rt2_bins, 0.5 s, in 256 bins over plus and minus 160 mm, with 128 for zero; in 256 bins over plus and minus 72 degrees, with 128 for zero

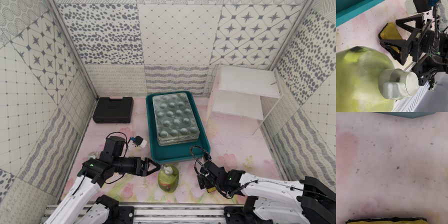R 171 -151 26, 47 12 -87, 30 -95 3, 93. L 145 121 207, 16 -83 -53, -35 -55 76, 93. Camera -119 55 884, 64 0 -77, 0 -100 0

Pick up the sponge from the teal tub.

0 128 128 128 128 128 128 0 128 128 128 128 128 128 0
